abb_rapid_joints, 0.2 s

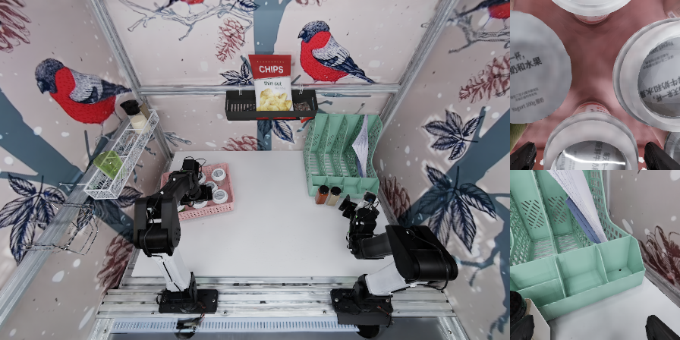R joints -1 88 11 65 23 9, 348 -372 118, 90 -39 -21, -41 -91 -9, 85. L joints 3 104 73 -44 -1 -8, 386 326 75, 24 4 -97, 19 -98 0, 85. Camera -123 64 878, 65 1 -76, 0 -100 -1
T_ROB_R: MoveAbsJ [-1.3,88.4,11.3,65.1,22.8,9.1], vmax, fine, tool0;
T_ROB_R: g_MoveTo 85.2;
T_ROB_L: MoveAbsJ [2.9,104.4,73.5,-44.2,-1.2,-7.8], vmax, fine, tool0;
T_ROB_L: g_MoveTo 84.6;

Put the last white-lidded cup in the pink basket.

T_ROB_L: MoveAbsJ [3.0,100.9,78.6,-51.9,-1.5,-7.4], vmax, fine, tool0;
T_ROB_L: g_MoveTo 85.1;
